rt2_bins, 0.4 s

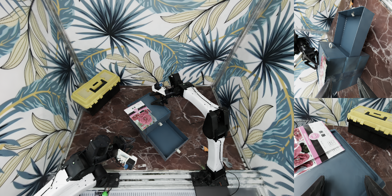R 409 15 236, -4 90 -44, 100 7 5, 68. L 126 127 236, 47 -74 -47, -49 22 -84, 40. Camera -114 62 894, 63 -2 -78, -1 -100 1

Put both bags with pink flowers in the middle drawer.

0 128 128 128 128 128 128 59 143 143 130 120 109 136 144
